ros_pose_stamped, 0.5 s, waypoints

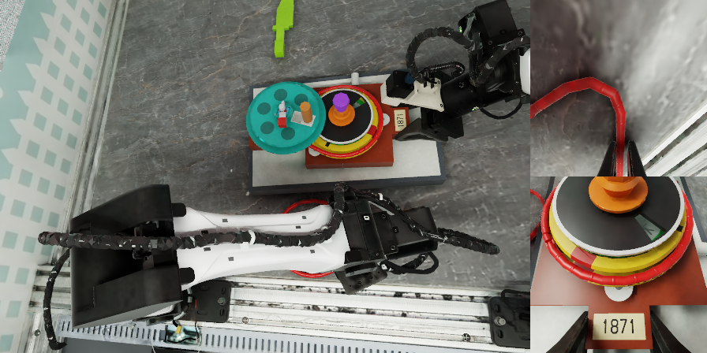R 318 -85 50, -3 71 -71, 100 3 -1, 50. L 79 1 15, -1 0 -100, -88 -47 0, 6. Camera -1 3 712, 31 21 -93, 7 -98 -20
right_pose: {position: {x: 0.3178, y: -0.0852, z: 0.0502}, orientation: {x: -0.645, y: -0.662, z: -0.264, w: 0.277}}
right_gripper: {position: 0.0498}
left_pose: {position: {x: 0.0790, y: 0.0011, z: 0.0148}, orientation: {x: 0.856, y: -0.517, z: -0.003, w: 0.000}}
left_gripper: {position: 0.0060}

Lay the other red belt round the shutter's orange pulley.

right_pose: {position: {x: 0.3176, y: -0.0851, z: 0.0503}, orientation: {x: -0.647, y: -0.660, z: -0.262, w: 0.278}}
right_gripper: {position: 0.0092}
left_pose: {position: {x: 0.1076, y: 0.0231, z: 0.1148}, orientation: {x: 0.854, y: -0.520, z: -0.009, w: -0.011}}
left_gripper: {position: 0.0000}
